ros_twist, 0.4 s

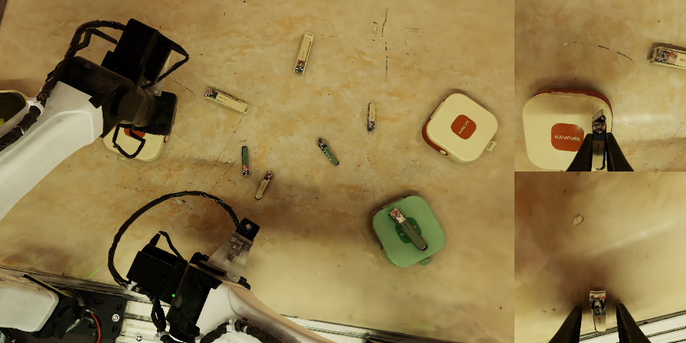R 82 58 14, 0 0 -100, -38 -92 1, 32. L 346 209 68, 20 1 -98, -6 -100 -2, 11. Camera 150 0 767, 18 3 -98, 16 -99 0

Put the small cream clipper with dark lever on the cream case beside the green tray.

right_twist: {linear: {x: -0.001, y: -0.001, z: -0.001}, angular: {x: 0.00, y: -0.01, z: 0.00}}
right_gripper: {position: 0.032}
left_twist: {linear: {x: -0.041, y: 0.053, z: -0.026}, angular: {x: -0.01, y: -0.01, z: 0.09}}
left_gripper: {position: 0.000}
